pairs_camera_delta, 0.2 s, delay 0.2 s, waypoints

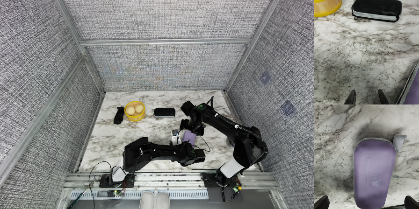R 209 177 837, -1 61 80, 95 26 -18, 92. L 98 233 815, -21 -22 95, 97 -20 16, 26. Camera 885, -2 -64 -77

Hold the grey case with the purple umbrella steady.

R: position x=+11 y=+15 z=+10 rotation rx=+1.1 ry=+3.2 rz=-0.8 grip=+1 | L: position x=+1 y=+0 z=+0 rotation rx=-0.3 ry=+0.2 rz=-0.7 grip=+1
